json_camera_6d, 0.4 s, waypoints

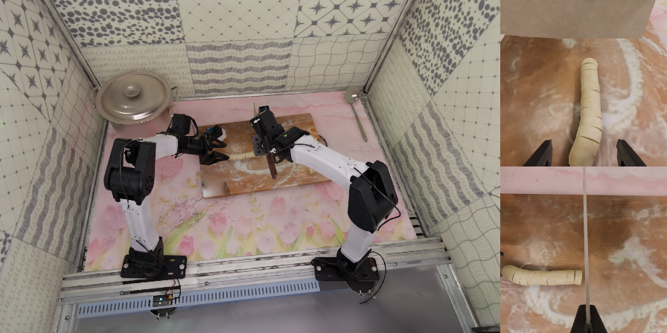R 49 -83 964, -13 -14 98, 98 -16 10, 3. L -96 -55 1043, 85 11 51, 19 85 -50, 53. Camera 944, 2 -51 -86
{"right": {"position": [0.049, -0.083, 0.964], "rotation": [-0.147, -0.976, -0.159, 0.981, -0.165, 0.104], "gripper": 0.003}, "left": {"position": [-0.096, -0.055, 1.043], "rotation": [0.489, -0.522, -0.699, 0.188, 0.845, -0.500], "gripper": 0.053}}

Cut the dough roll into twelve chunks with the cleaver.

{"right": {"position": [0.031, -0.072, 0.963], "rotation": [-0.156, -0.974, -0.162, 0.978, -0.175, 0.109], "gripper": 0.000}, "left": {"position": [-0.095, -0.048, 1.064], "rotation": [0.500, -0.457, -0.735, 0.032, 0.859, -0.512], "gripper": 0.048}}
